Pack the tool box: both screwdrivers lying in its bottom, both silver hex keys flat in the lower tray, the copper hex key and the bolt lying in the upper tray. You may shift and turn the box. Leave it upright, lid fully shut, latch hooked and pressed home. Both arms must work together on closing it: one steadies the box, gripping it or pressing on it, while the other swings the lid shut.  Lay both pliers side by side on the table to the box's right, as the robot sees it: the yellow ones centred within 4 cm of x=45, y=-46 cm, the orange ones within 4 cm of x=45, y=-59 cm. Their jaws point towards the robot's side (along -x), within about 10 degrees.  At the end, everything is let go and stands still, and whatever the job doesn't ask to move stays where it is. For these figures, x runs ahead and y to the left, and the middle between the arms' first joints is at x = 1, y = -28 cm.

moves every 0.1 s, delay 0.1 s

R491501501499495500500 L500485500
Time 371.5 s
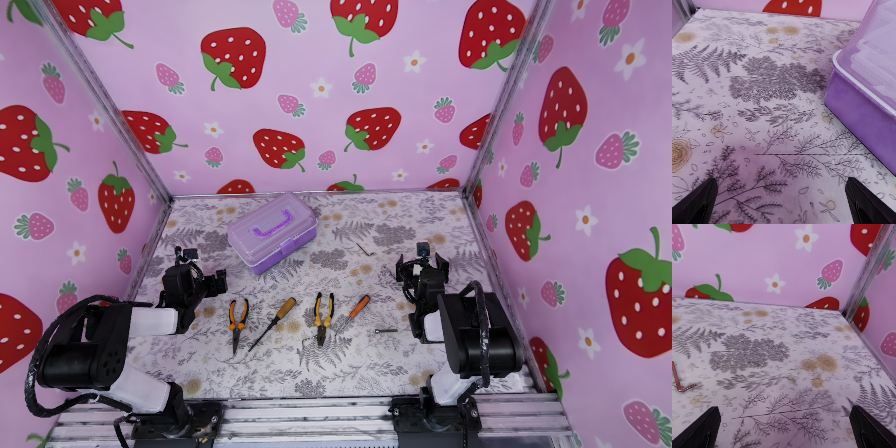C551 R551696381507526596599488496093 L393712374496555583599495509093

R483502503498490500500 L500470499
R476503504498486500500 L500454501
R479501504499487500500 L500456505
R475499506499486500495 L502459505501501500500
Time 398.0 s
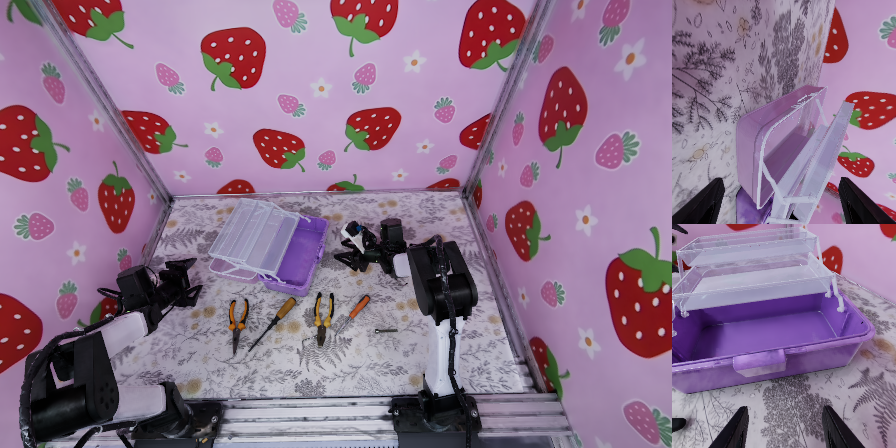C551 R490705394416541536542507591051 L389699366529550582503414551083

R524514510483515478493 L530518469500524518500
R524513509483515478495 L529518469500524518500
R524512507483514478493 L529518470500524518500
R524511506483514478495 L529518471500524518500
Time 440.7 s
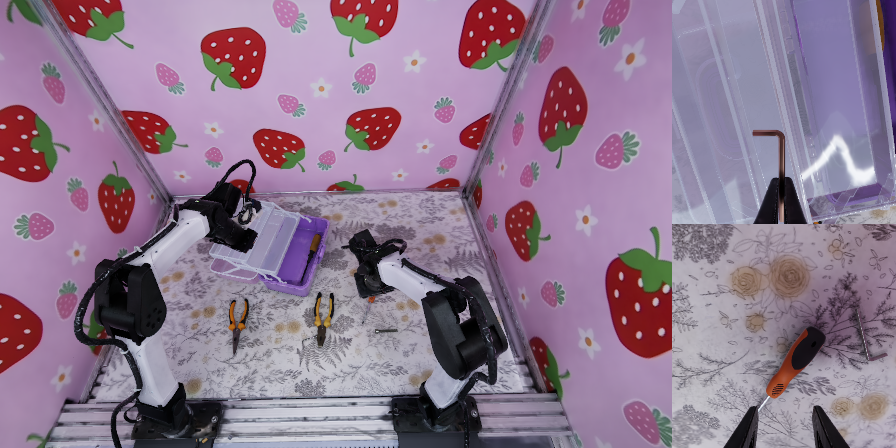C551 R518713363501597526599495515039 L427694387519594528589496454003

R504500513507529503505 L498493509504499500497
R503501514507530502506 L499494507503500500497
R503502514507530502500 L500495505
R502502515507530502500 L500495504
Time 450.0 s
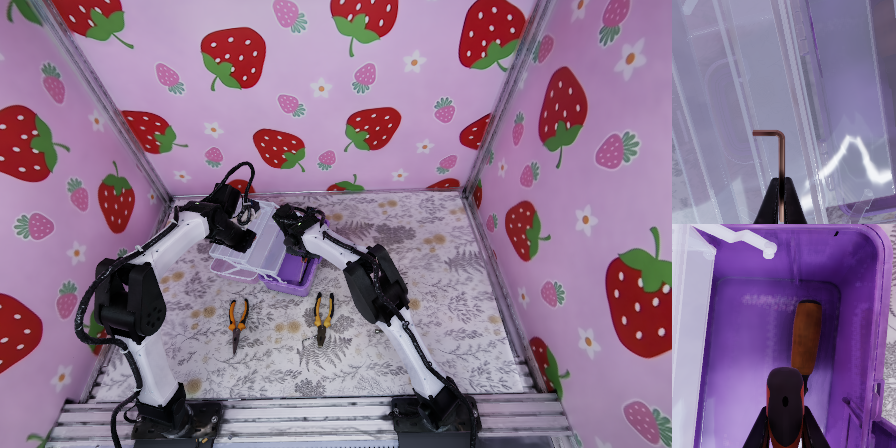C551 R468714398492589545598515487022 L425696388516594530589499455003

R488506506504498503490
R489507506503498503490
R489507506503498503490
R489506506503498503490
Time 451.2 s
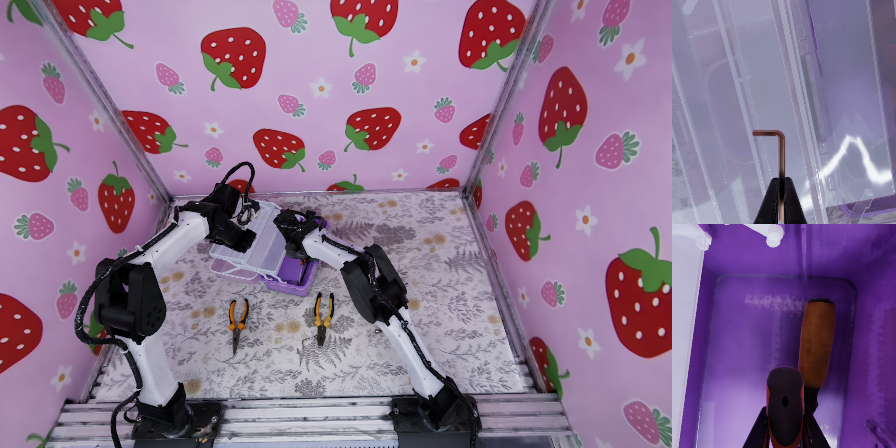C551 R466718399490587547598518489022 L425696388516594530589499455003

R494500502
R496499502
R497497502
R497494503
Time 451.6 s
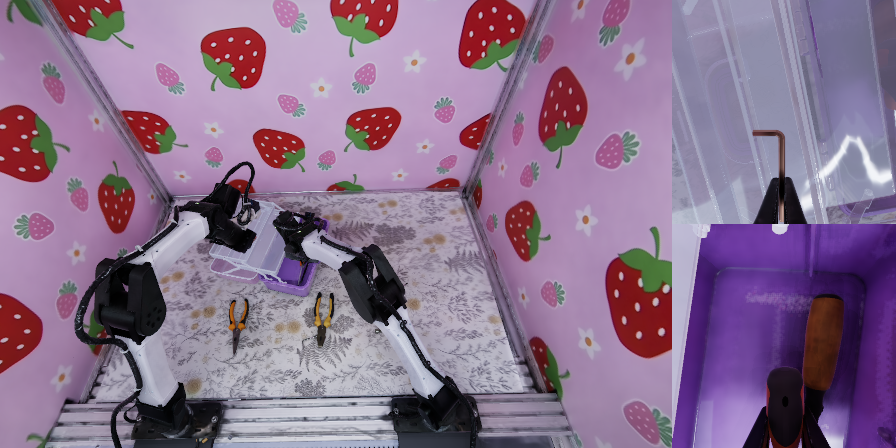C551 R465720399489588547598517490022 L425696388516594530589499455003

R498493503
R498493503
R498493503501501501514
R498494502501501501508
R499496501501501500506
R502501499
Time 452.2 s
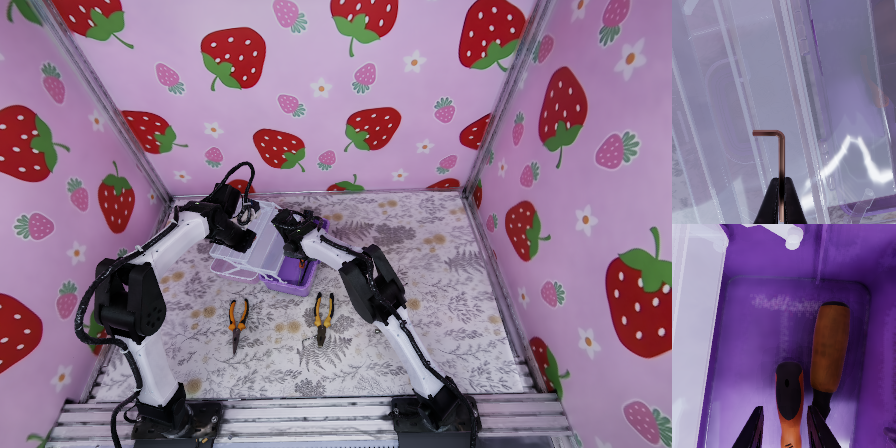C551 R464718400488587548598519490030 L425696388516594530589499455003

R503502498
R503502498
R503502498
R503502498
R503502499
R503488499 L500500500500500500514
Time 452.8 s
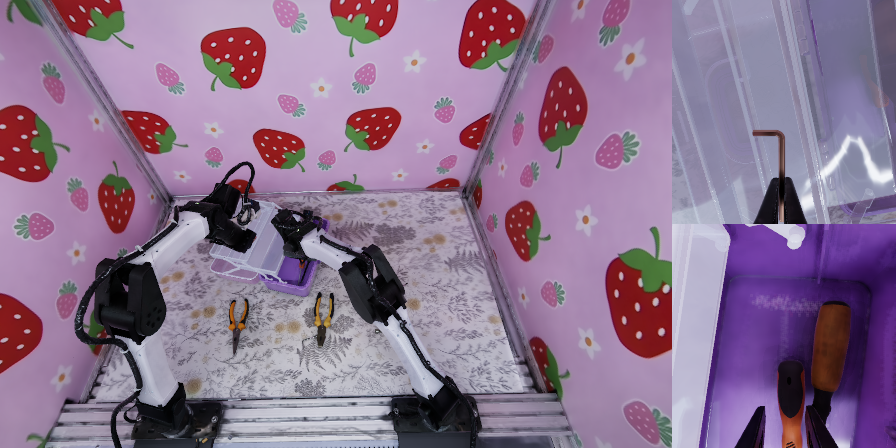C551 R464718400488587548598519490029 L425696388516594530589499455003

R503473499 L500499500500500500508
R501459500 L500500500500500500505
R500448501
R502445499 L500485500
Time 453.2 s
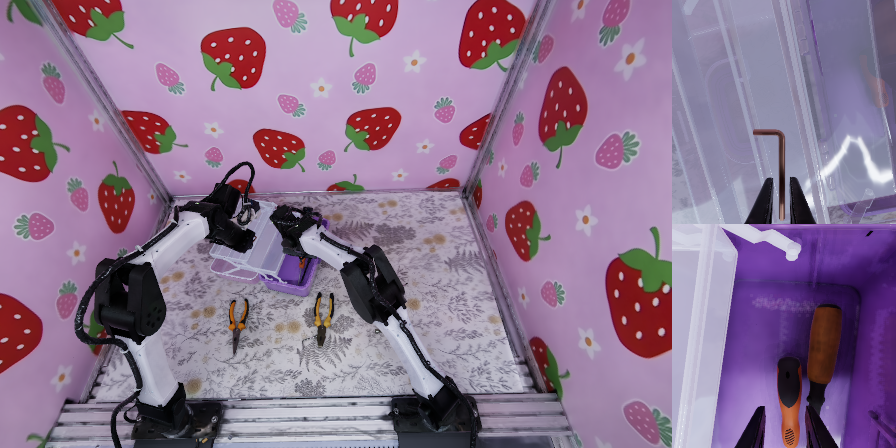C551 R464711400489587548598518490029 L425696388516594530589499455011

R504445497 L500470499
R517451491500499500500 L500455500
R529458487499499499500 L501446501
R542473482498499498500 L510456492500503500500
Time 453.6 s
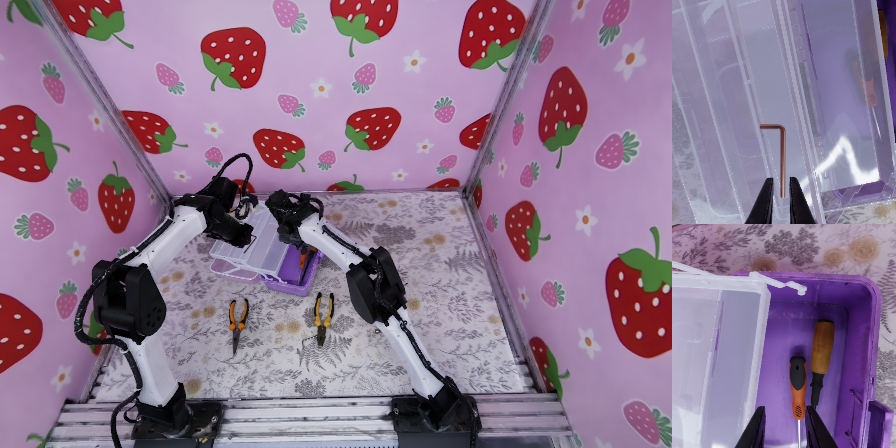C551 R466699399490587547598517490029 L425685389517593532589499455011

R546478483499498498500 L518470482498506501500
R535483491 L516487482496505501500
R530484494503497502500 L525497480497508501500
R528486494503496503500 L530500481500510500500
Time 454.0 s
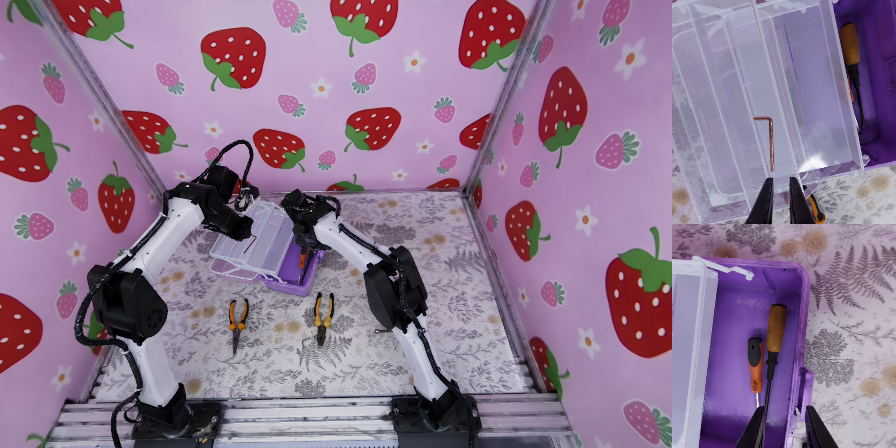C551 R479696394494589545599512488029 L430680385517594528587498451011

R523488493502496503500 L525500485501508500500
R524483495503496504500 L530504483501510500500
R528482495504496504500 L532506486502510499500
R524486493503496503500 L526506489503509499500
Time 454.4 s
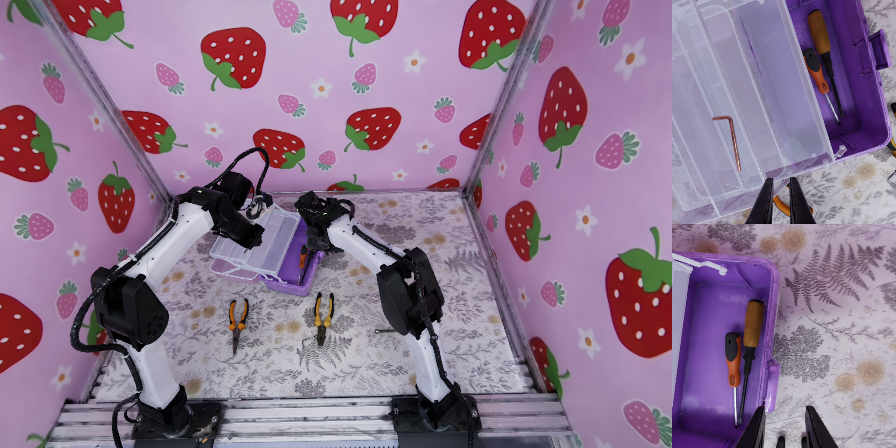C551 R488697390495590544599510490029 L438682378520595525582498443011

R526486493503496503500 L530506488503510499500
R527486493504496503500 L534505488504511499500
R522489493502496503500 L528502492504508499500
R527488493502496502500 L532505488503510499500
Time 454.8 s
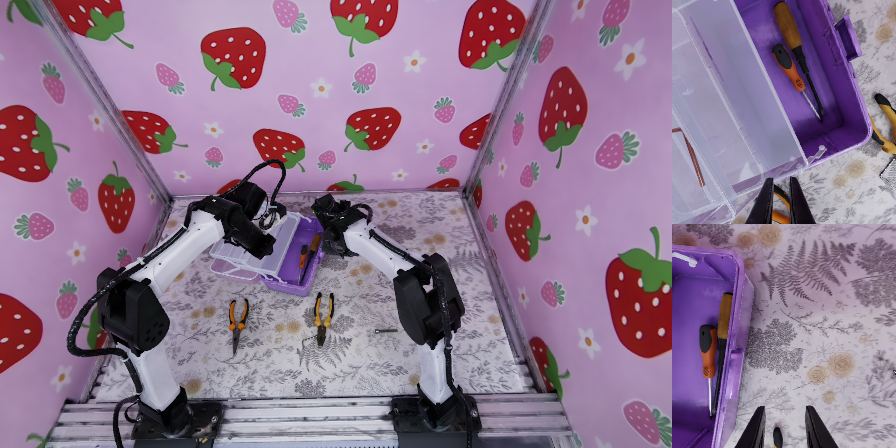C551 R498696386496590543599509491029 L447685373522595522576498435011

R528488492503496503500 L533506487503510499500
R524492490502496502500 L527505490503508499500
R527490490502496502500 L530506488503509499500
R527489492503495502500 L533507487503510498500
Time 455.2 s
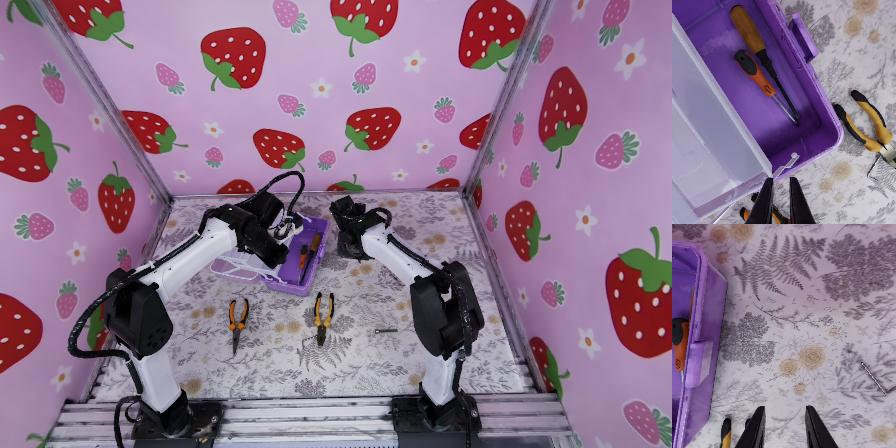C551 R507695384497590543599508492029 L455688368524595520569498428011

R523492492502495502500 L527506490503508499500
R527492491502496502500 L531507487502510499504
R528492490502495502500 L534509487502510499500
R522494490502495502500 L528510490502508499500
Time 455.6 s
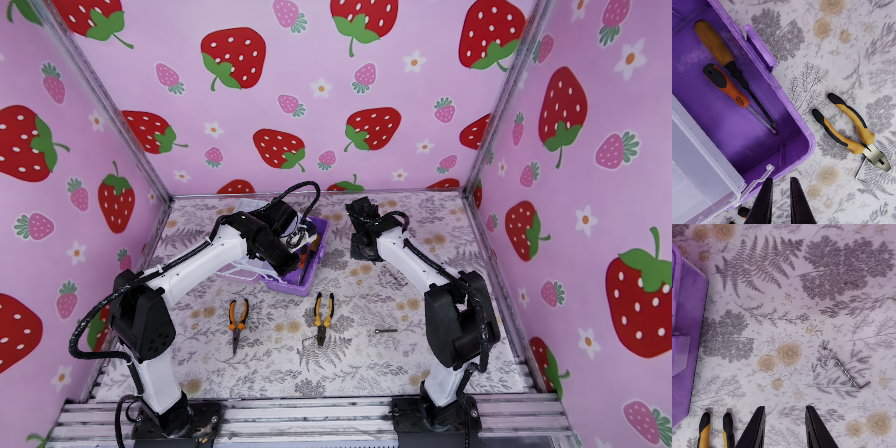C551 R517694380497590543600507493029 L464689363527594520562498422014

R526492490502495502500 L532514487501510500500
R527493489502495502500 L534519485500511500500
R522494490501495502500 L528518489500509500500
R526494490502495501500 L533521487500510501500
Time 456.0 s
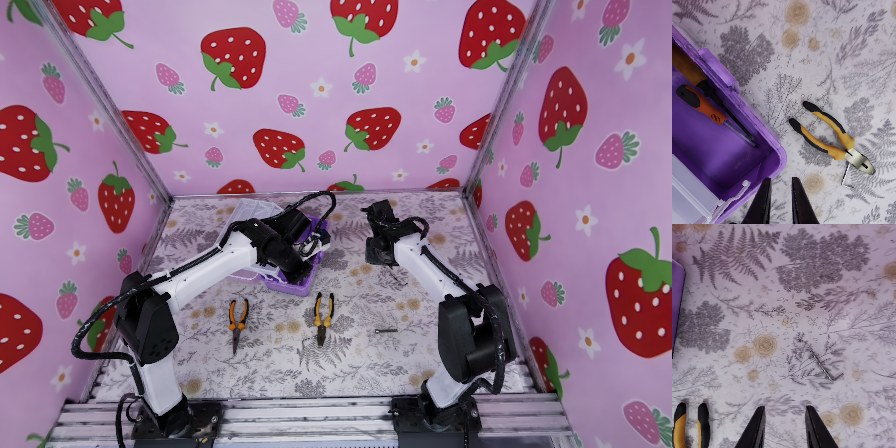C551 R527694377498591542600506493029 L473691358530594518554499416014

R527495488501494501500 L535522485500510501500
R522497488501494501500 L529520489500508501500
R526496488501495501500 L533519487500510500505
R527496486501494501500 L536516488501510500505
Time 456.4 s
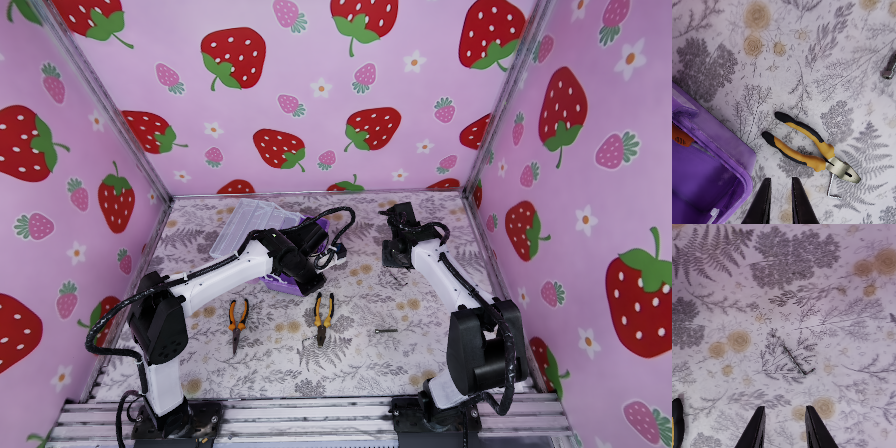C551 R537693375499590543600504494029 L481695352530594514545498411016

R521498487500494501500 L532513491501509499500
R525497486500494501500 L536513490501510499500
R526498485500494501500 L540512487502511498500
R519499486500494501500 L534509492502509498500
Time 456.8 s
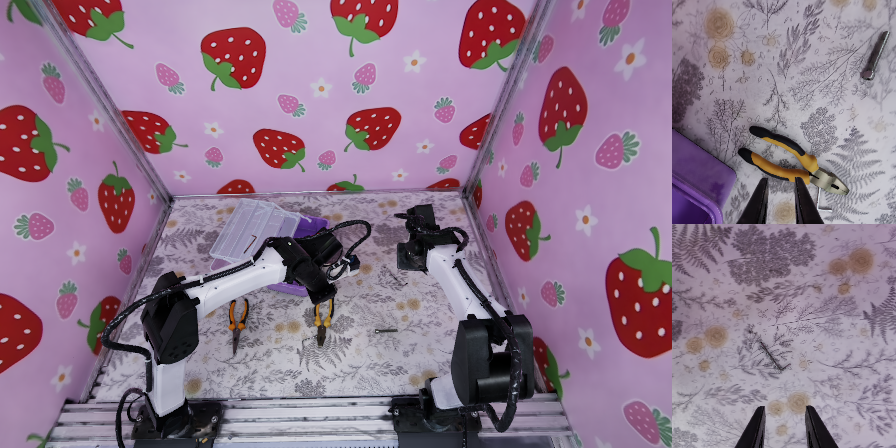C551 R546692372500591542600502495029 L488699347531595511537498407018

R524498484500494501500 L537512488501510498500
R525498484500493501500 L539513487501511499500
R519499486500493502500 L534511491501509499500
R523499485500494501500 L536513486501510499500
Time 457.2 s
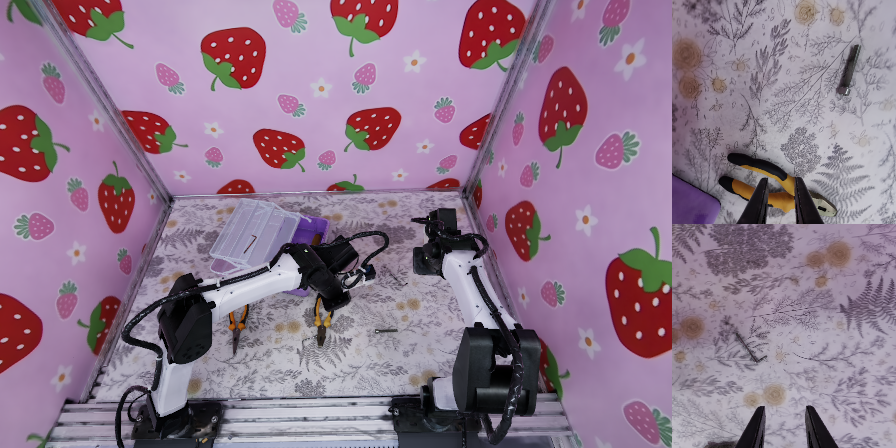C551 R558692367502591542600500495029 L499702342532594507527498404019

R524499484500493501500 L537514483501511499500
R517500486500493502500 L532512488501509499500
R520499486500493501500 L533514486500509499506
R516500487500492502500 L531513487500509500506
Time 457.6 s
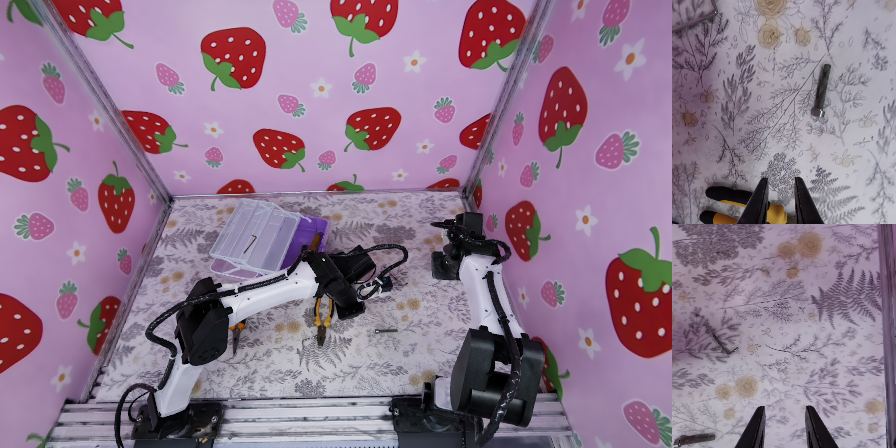C551 R566692364503591541600499496029 L506705338533594505518499402021

R516499487501493502500 L531513487500509500500
R510499490501494502500 L522512488500507500500
R500498494502494502500 L517512488499506501506
R493498496502494503500 L515511491499505501506
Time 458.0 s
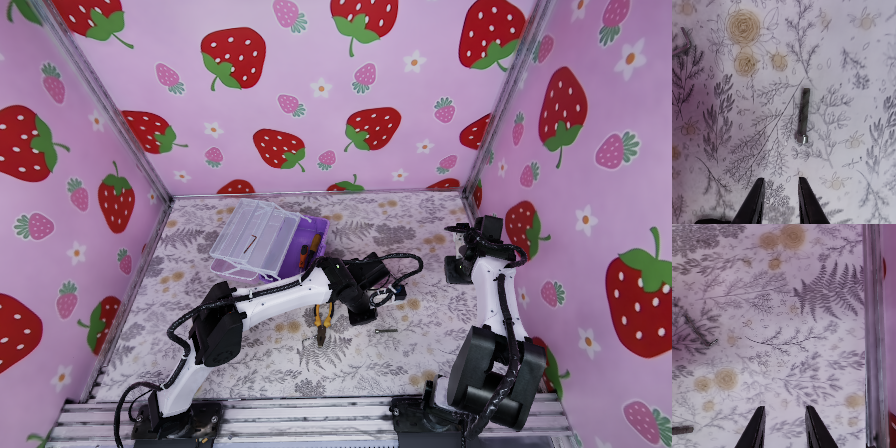C551 R572692362503592540600498498029 L513706334535594503512499401026

R492498497502495504500 L516512492500505501500
R493499497502496504500 L515513491499505502500
R493499497502497504500 L513512490499505502500
R494499498501498503500 L513511492499505501500
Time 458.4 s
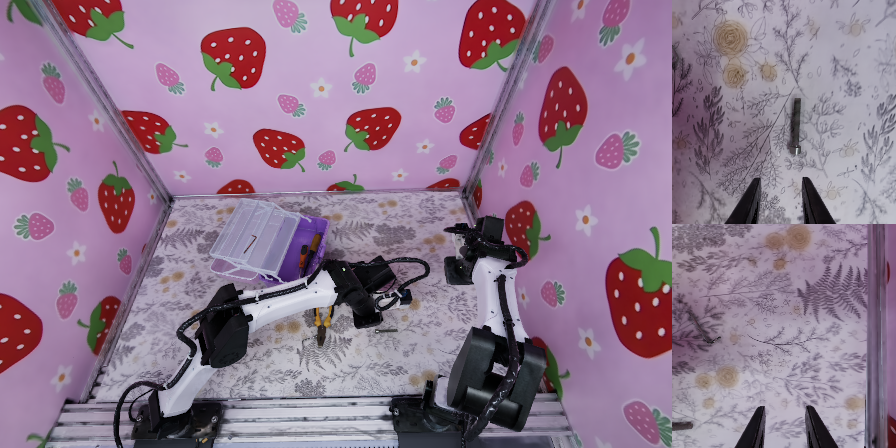C551 R571692362500591540600499501029 L517708333535594502508499400029

R497499499 L511511492499504501500
L511511492499504501500
L511511492499504502500
L508510493499503502500
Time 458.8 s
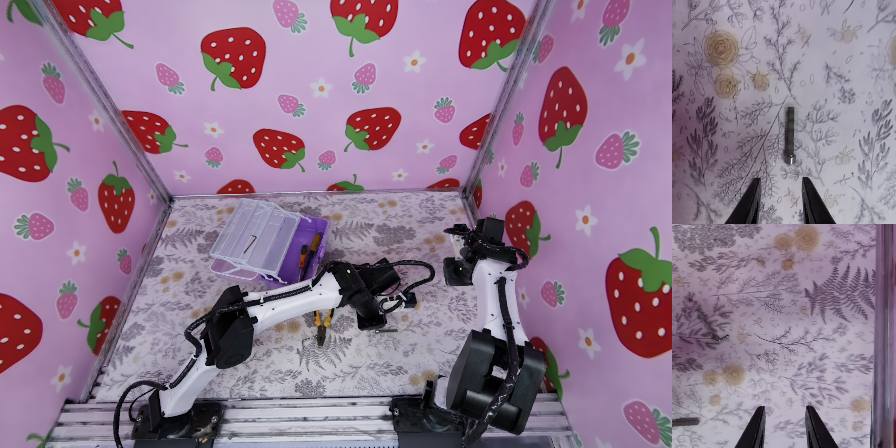C551 R570692361498591541600501502029 L519708332535594501506499400029

L506509495
L503509496
L504509497
L505509497
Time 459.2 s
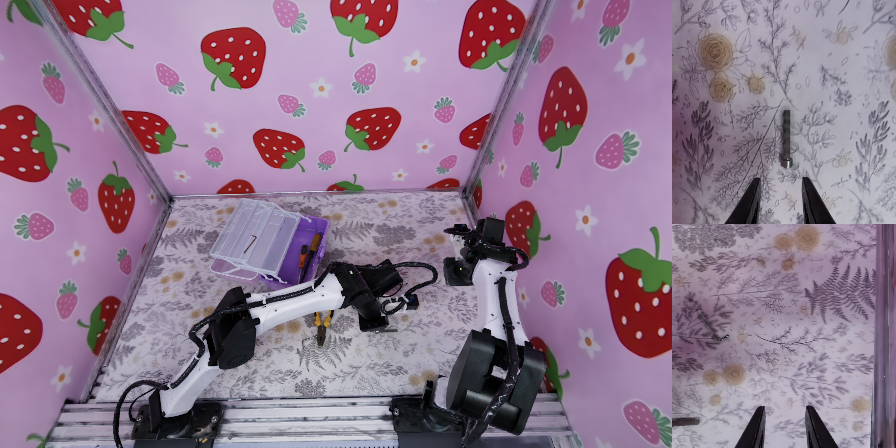C551 R570692361498591541600501502029 L520709331535594501505499400029

L504508497
L502506496
L501502498
hold
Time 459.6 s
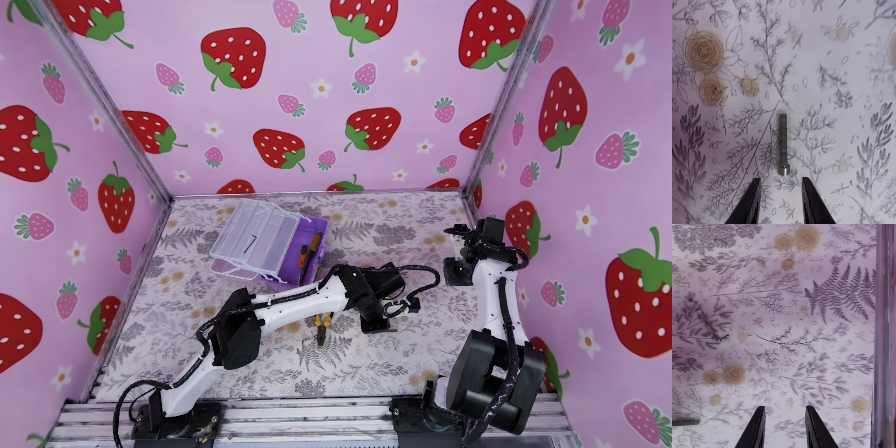C551 R570692361498591541600501502029 L520711330533594500503498400029

L500498501
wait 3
L501509501501499499500
L502517501501498499500
L503524501500497499500
L502519501
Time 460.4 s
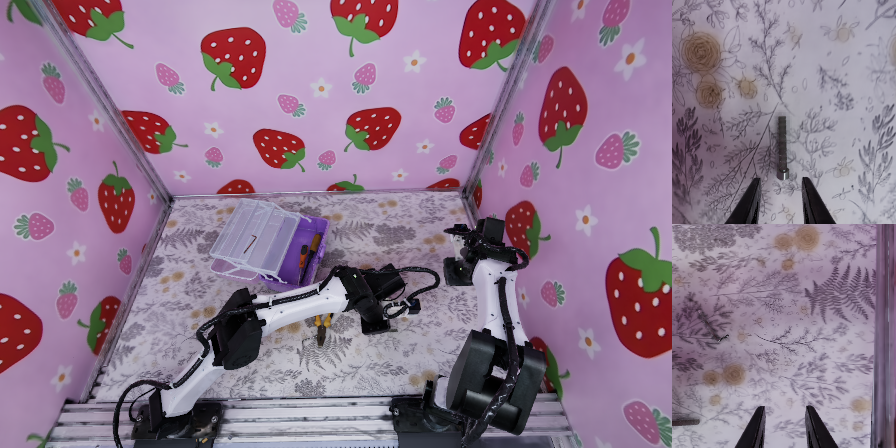C551 R570692361498591541600501502029 L520714330534594500503498400029

L504518501
L503519501
L502521500
L501522499
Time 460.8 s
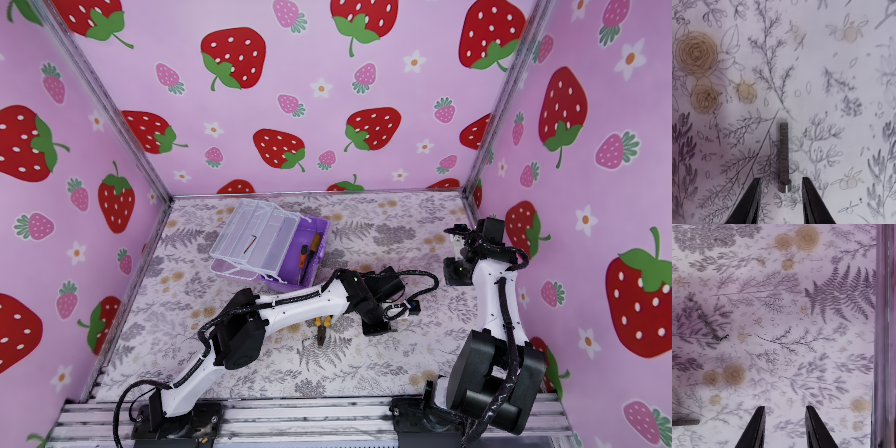C551 R570692361498591541600501502029 L522716331535594500504499400029

L501520499
L501518499
L501518499
L500516499
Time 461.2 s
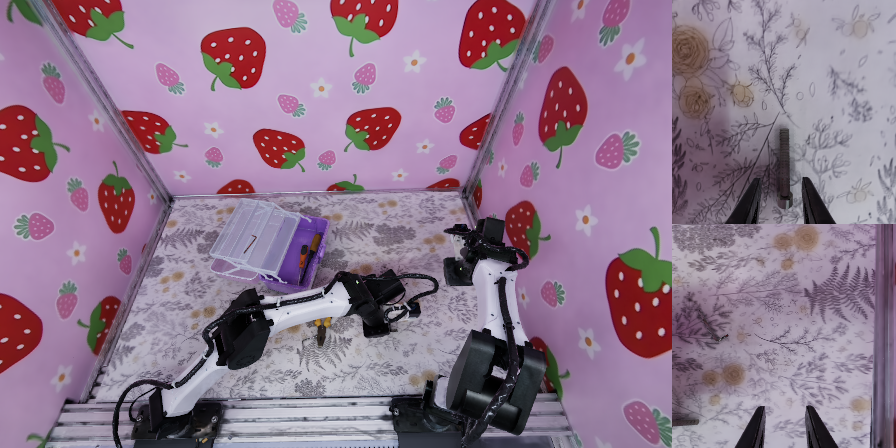C551 R570692361498591541600501502029 L522719331536593500504499400029

L499515499
L499514498
L498513498
L498512498500498502500
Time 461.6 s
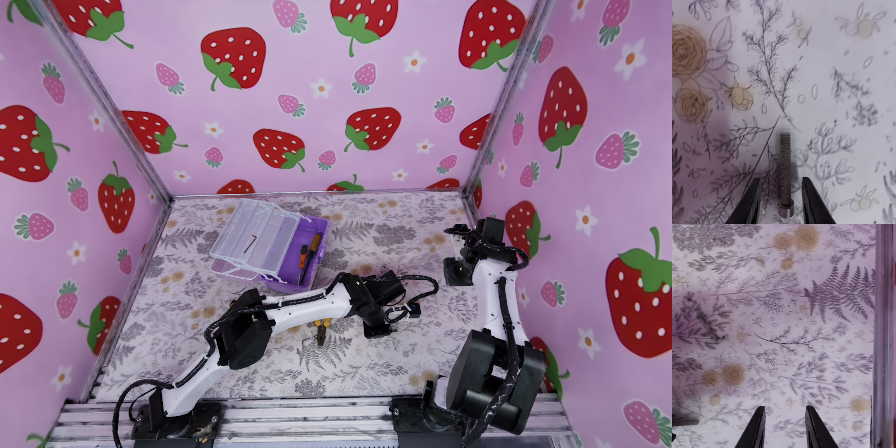C551 R570692361498591541600501502029 L523720331536593501504499400029

L498512498500498502500
L498511498500498502500
L498510499500497502500
L497509500
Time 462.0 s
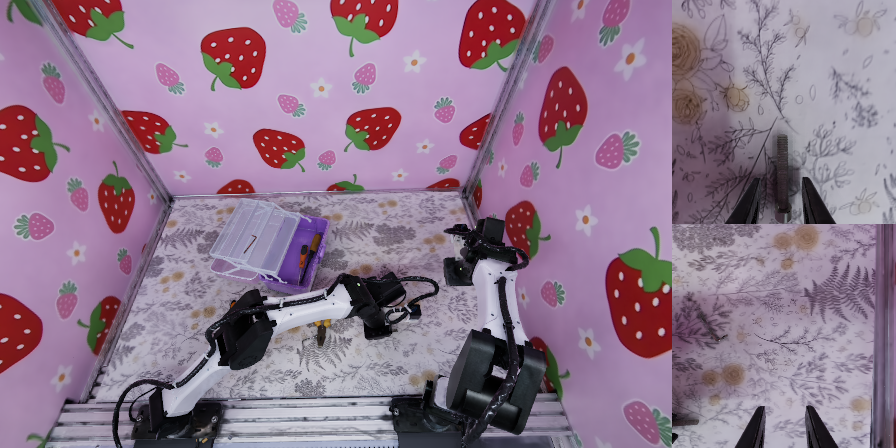C551 R570692361498591541600501502029 L523721330535594500504499400029

L497507501
L498504502
hold
hold
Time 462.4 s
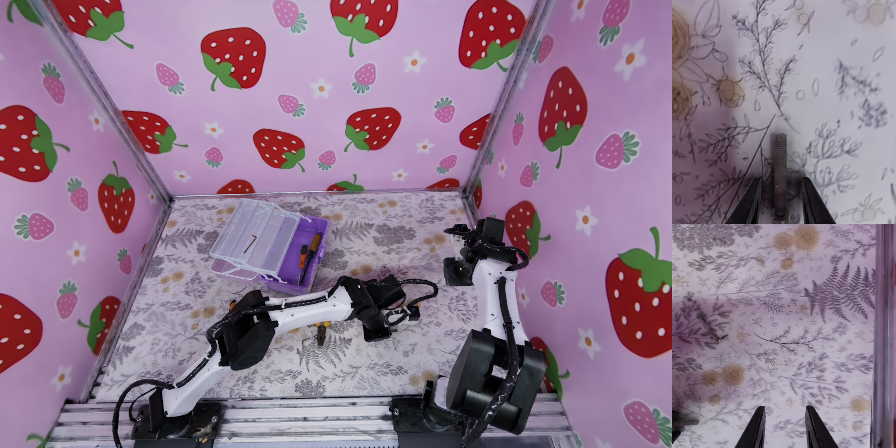C551 R570692361498591541600501502029 L522723331534594501506499400029

L500500501500500500470
L500500500500501500470
L500500500500501500488
L500499500500501500494
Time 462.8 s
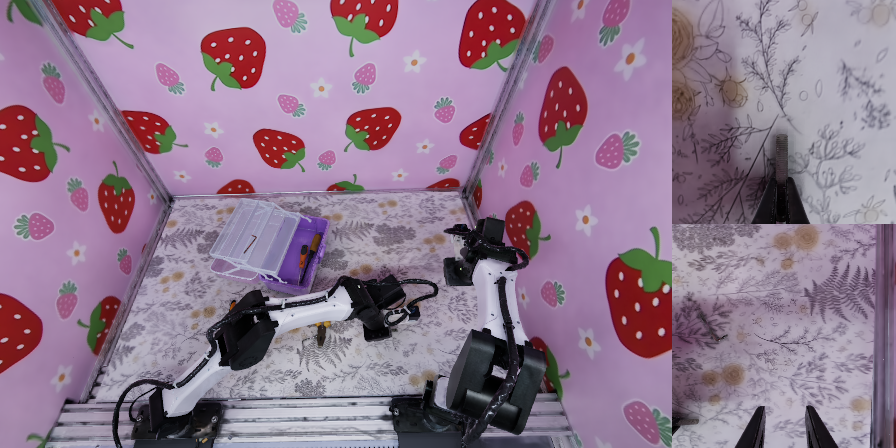C551 R570692361498591541600501502029 L522723331534594501506499400006

L500500500500501500494
L500499500500501500494
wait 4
L500485499
L499470499
L496456501500499500494
L493446504500498499494
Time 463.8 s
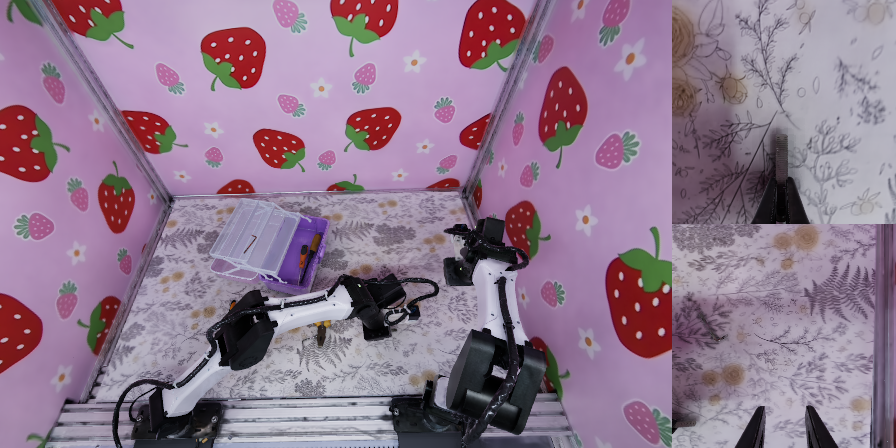C551 R570692361498591541600501502029 L522720331533594501506499400006

L492454503
L480458508500494498494
L470458514501490497494
L472460516501490496494
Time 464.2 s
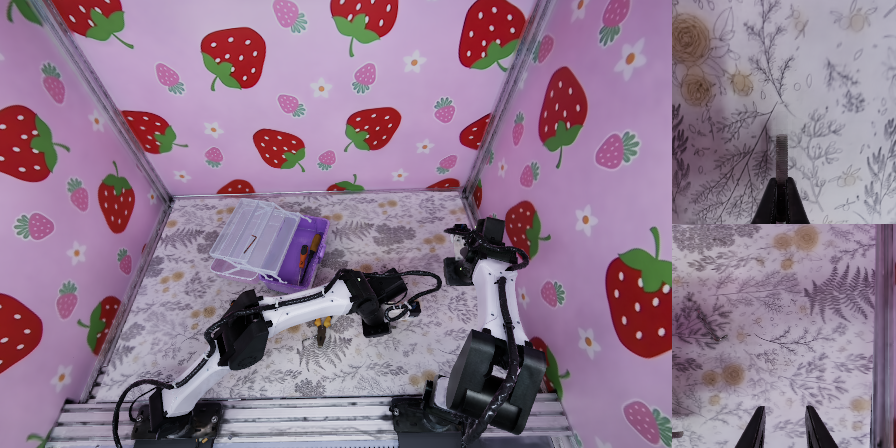C551 R570692361498591541600501502029 L517715330529596500508497400006

R486503497 L472460521502488494494
R472507495498500500500 L471465523503487494494
R472507494 L475473516502489496494
R468510490497502501507 L475470519503487495494
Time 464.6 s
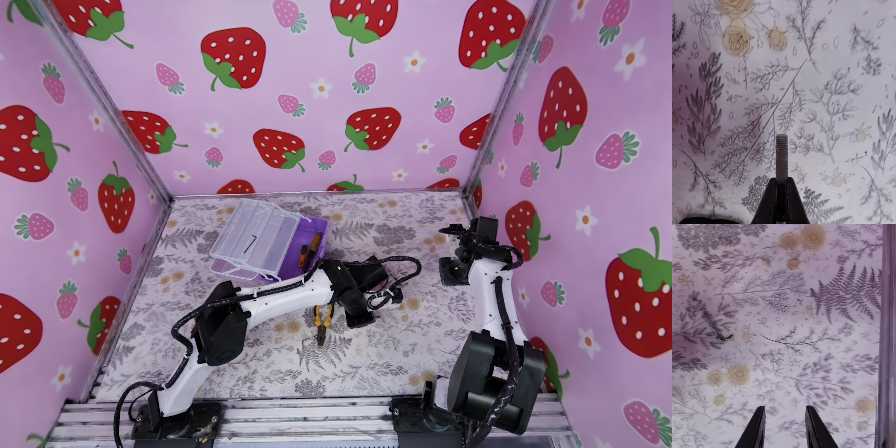C551 R564693362497592540600501505029 L507710336529596502518497402006

R468511488497505500507 L473469522504486494494
R474511488497505500505 L476471517503488495494
R470511488497505500505 L473469521504487495494
R470511488497506500500 L472468523504487495494
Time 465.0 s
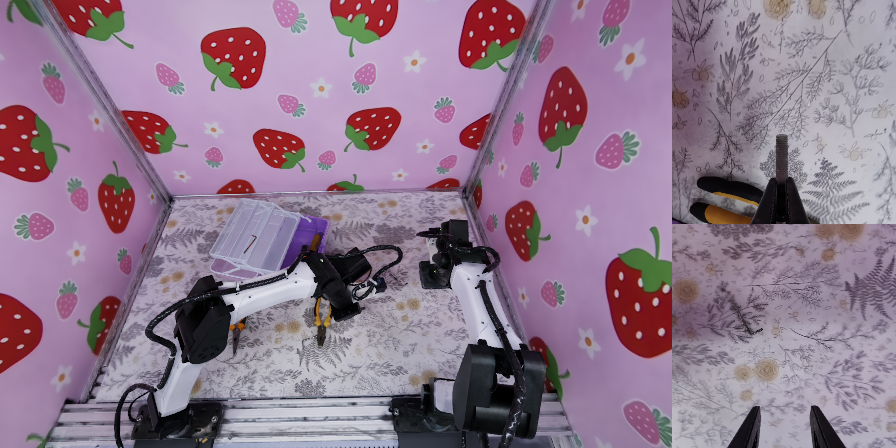C551 R554695360497593537600502504038 L499707341529595506528497404006

R475510489498505500500 L475473516503489496494
R472511488497505501500 L472472519503487496494
R472512487497506500500 L468472519503486496494
R477511488497506500500 L473475515503489496494
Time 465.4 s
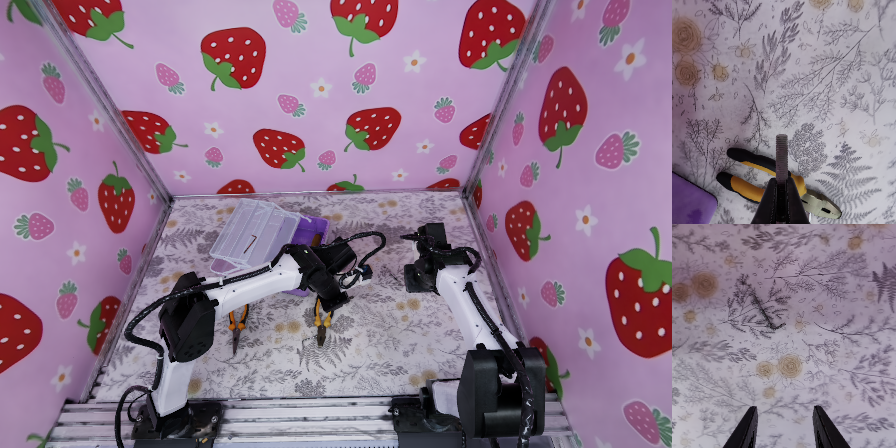C551 R544697358497594535600502503040 L490704346529595509537497407006

R473513487497505500508 L470473519504487496494
R472514487496506499508 L468473520504487496494
R477514488496505499500 L473476515503489497494
R474516488495505499500 L470475518503488497494
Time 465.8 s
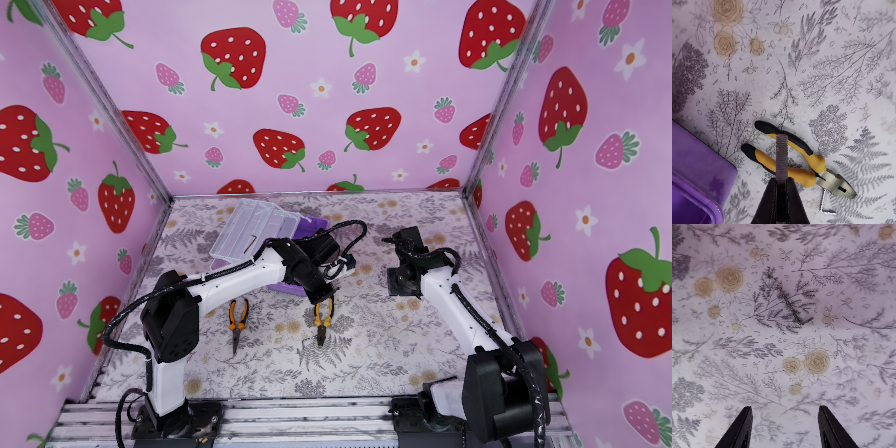C551 R532699355496594533600503504048 L481701351528595512547498412006

R474516488495507499500 L467474518503487497494
R479514489496506498500 L471478512503489498494
R474513489496505499507 L466477513502487498494
R473511491497506499507 L464476514502487498494
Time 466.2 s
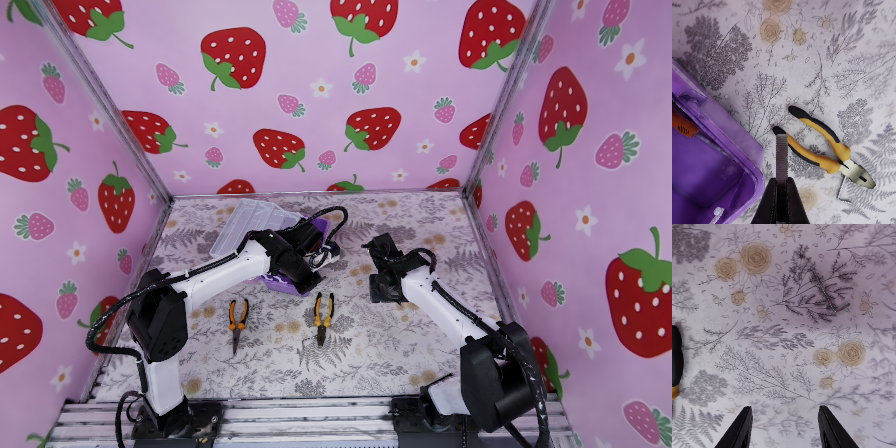C551 R524703352497596529600503501051 L473698357528595517556498417006

R478509493498505498500 L469479510502489498494
R474508494498505499505 L464478513502488499494
R472507494498506499505 L463478513502487499494
R476506495499505499500 L469480509501489499494
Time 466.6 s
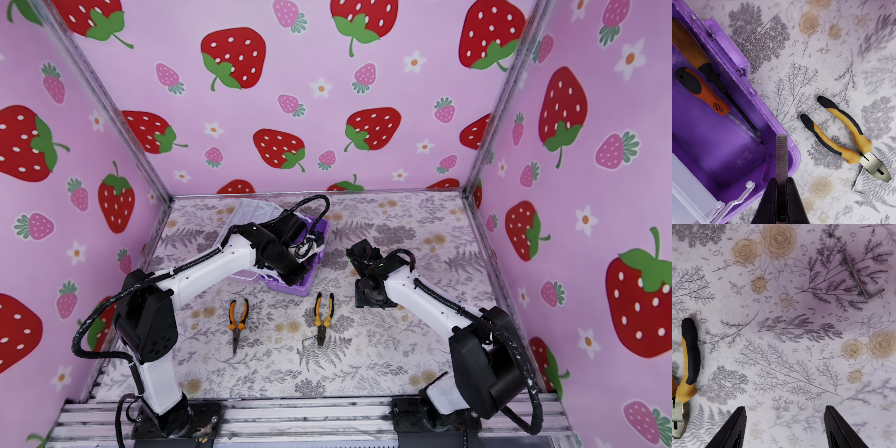C551 R514706350498597525600502500059 L464695362526595519564498423006

R473508493498505499500 L465479511502488499494
R473508493498505498500 L463478511502487499494
R477506495499505498500 L469479508502489499494
R474508493498504498508 L465478510502488499494
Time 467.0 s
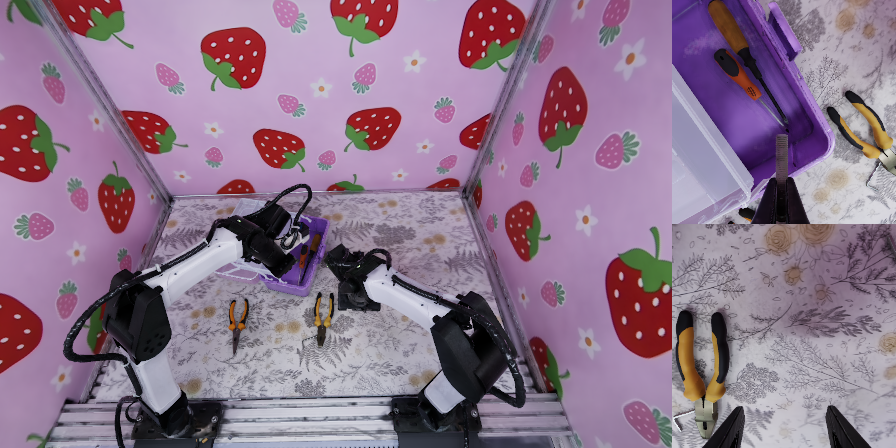C551 R502708348498597522600503499060 L453692368523595522573498431006

R474509492498505498508 L463477512502487499494
R478507493498504498500 L470478509502489499494
R475509491498504498500 L467474512503488498494
R474509491497504498500 L467470515504488498494
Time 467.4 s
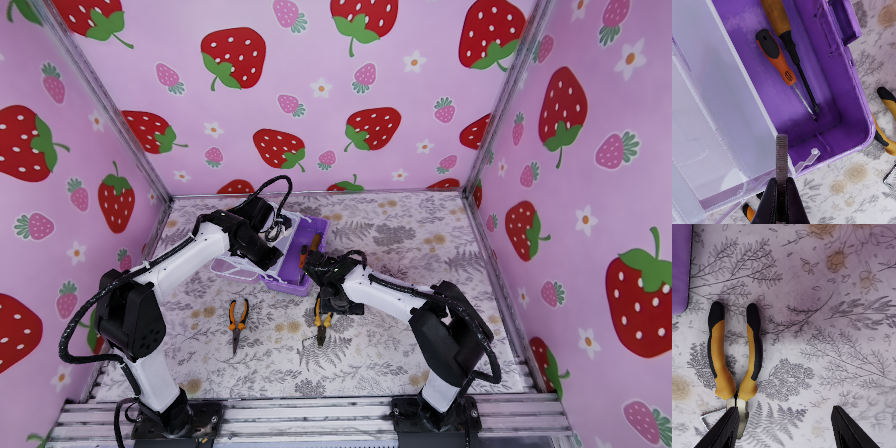C551 R493711346498598520600503497066 L443692371520595522579498439006

R478507492498503498500 L473469513505489498494
R476509491497503498507 L469468516505488498494
R474510489496504498507 L467469515504487498494
R477508491497503498500 L472472512504489498494
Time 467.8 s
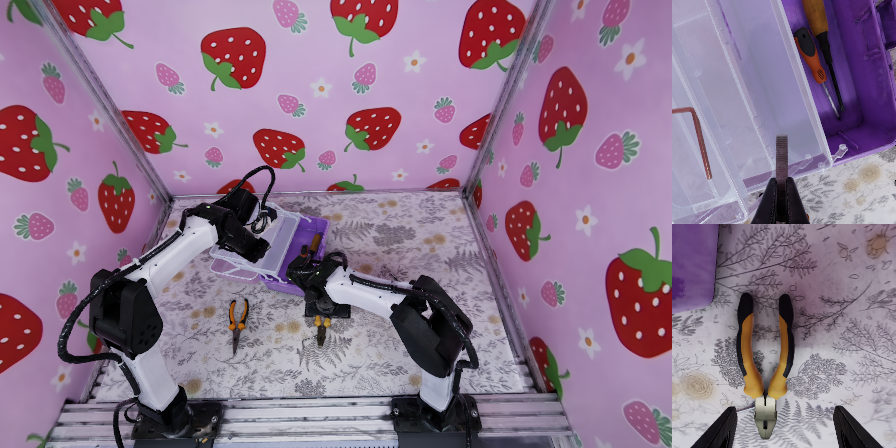C551 R484712345498598519600503495073 L436688376518595525584498446006

R488507491497502498500 L468473514504488498494
R501504492498503498500 L466476513503488499494
R505502494498502498500 L473477511503490499494
R505502495498501498500 L469479514502488499494
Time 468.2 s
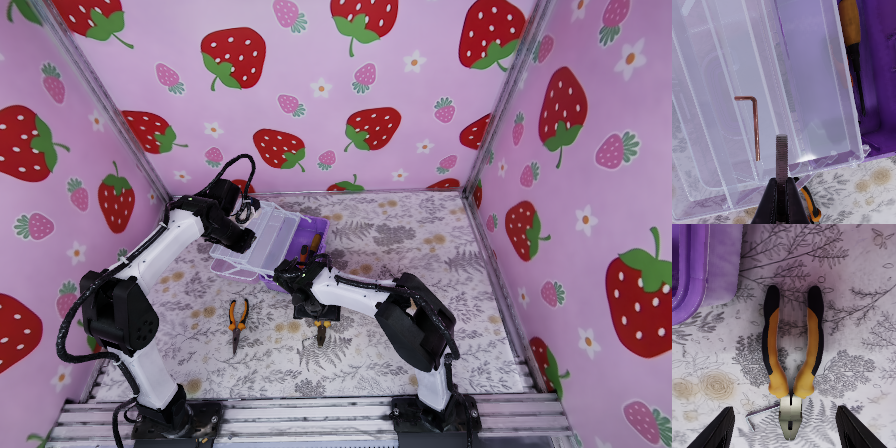C551 R480714344498598518600503494073 L425683381516594529590499456006

R505502495 L467484515501487499494
R504502495 L473487512500489499494
R504502496 L470496513500488500494
R503502497 L470503513500488500494
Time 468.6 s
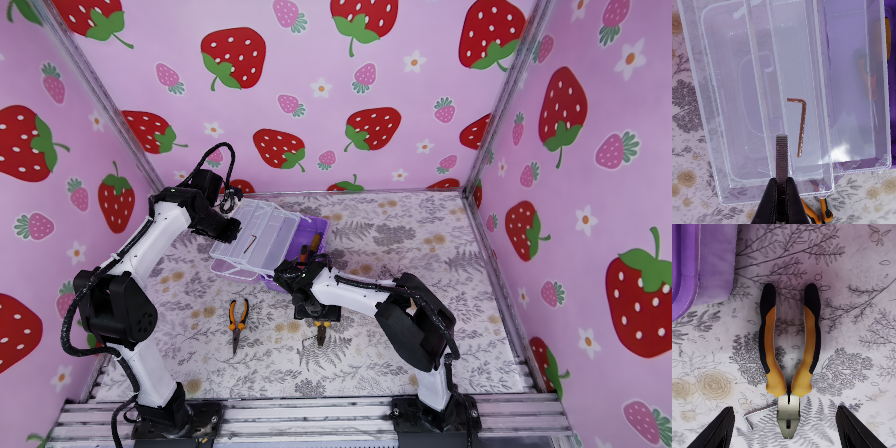C551 R481714344499599517600502493073 L416681386513594531594499465006

R502502498 L477503510501491500494
R501502498 L481509510502492500494
R501502498 L488512509504494499494
R501502499 L491518508503495499494
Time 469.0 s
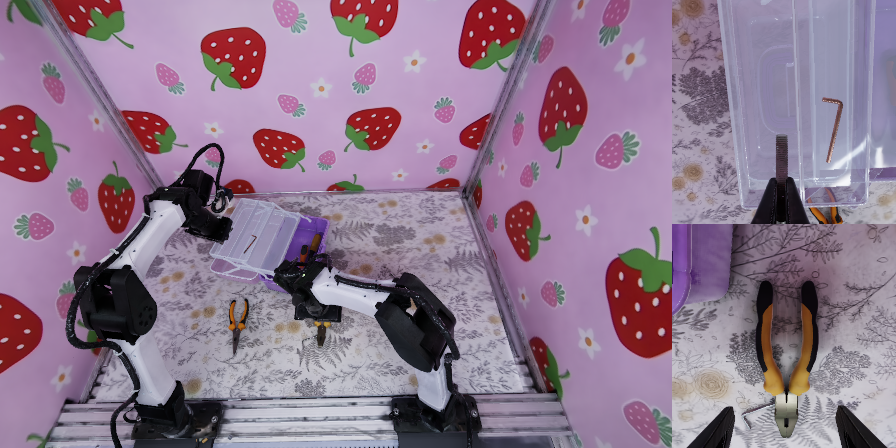C551 R481714343500599517600501493073 L411686388511595530596498470006

R501501499 L492514506503495499494
R501502499 L494508508504496499494
L497507507504496499494
L497508505503497500494
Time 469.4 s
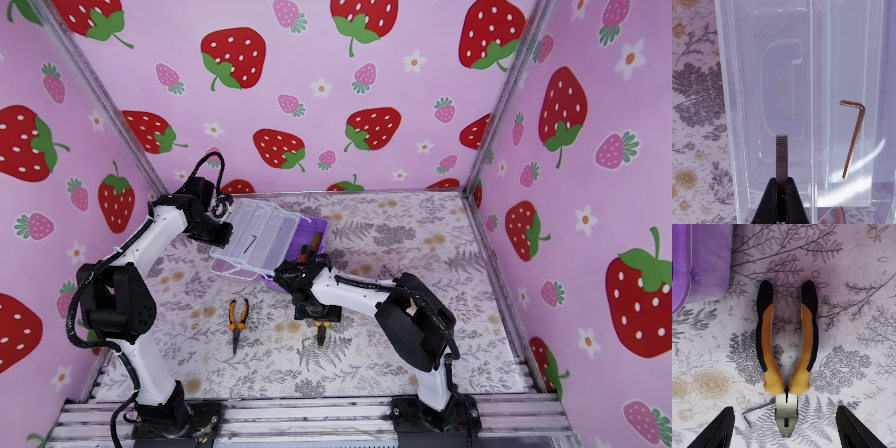C551 R481714343500599517600501493073 L410691389511595530596498472006

L497508504503497500494
L497507504503497500494
L497507504503497500494
L497506504503497500494
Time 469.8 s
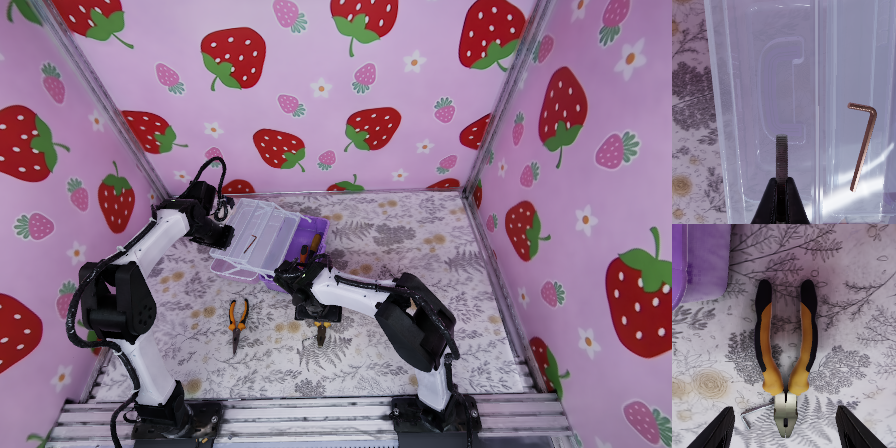C551 R481714343500599516600501493073 L410695389511595530596498472006

L497505504502497500494
L497503503502497500494
L497501503502497500494
L497499502502497500494
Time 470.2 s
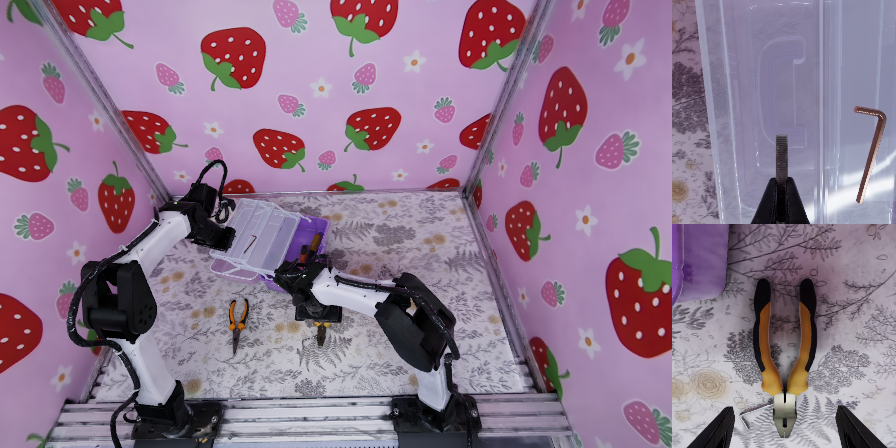C551 R481714343500599516600501493073 L410696389511594531596498472006

L497499502502497500494
L497499501502497500494
L497498501501497500494
L497498499
